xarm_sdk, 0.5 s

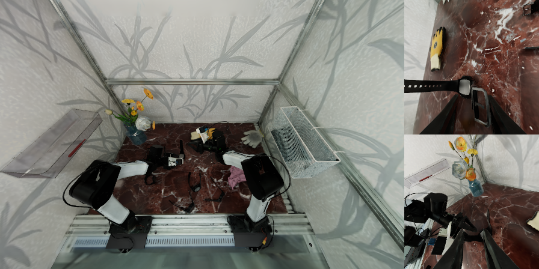R 389 6 189, 33 93 -18, 82 -37 -43, 31. L 354 110 49, 46 -61 -65, -82 -2 -57, 46. Camera -53 -58 800, 64 0 -77, 0 -100 0
right.set_servo_cartesian([389.3, 5.7, 189.0, -112.3, -62.1, 0.6])
right.set_gripper_position(288)
left.set_servo_cartesian([353.6, 109.8, 49.0, -138.8, -30.6, -112.9])
left.set_gripper_position(428)

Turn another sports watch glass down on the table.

right.set_servo_cartesian([342.0, -41.3, 164.4, -139.0, -52.1, 15.6])
right.set_gripper_position(291)
left.set_servo_cartesian([330.3, 136.6, 75.6, -146.0, -29.9, -102.0])
left.set_gripper_position(440)
